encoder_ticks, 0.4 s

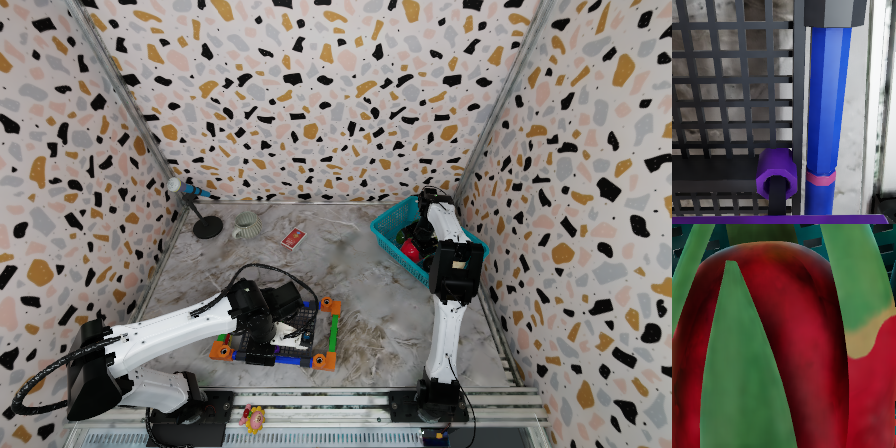R joints -6 134 118 -71 -2 57, 468 -346 67, 7 3 -100, -89 -46 -8, 78. L joints -58 82 65 -73 1 37, 122 103 130, 0 -2 -100, -100 9 0, 84. Camera -114 -55 889, 64 -1 -76, 0 -100 1
1980,3570,3390,1245,2022,2697,78,1388,2986,2788,1222,2060,2470,84

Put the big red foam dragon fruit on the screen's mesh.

1980,3577,3394,1241,2023,2697,64,1388,2986,2783,1228,2060,2470,79
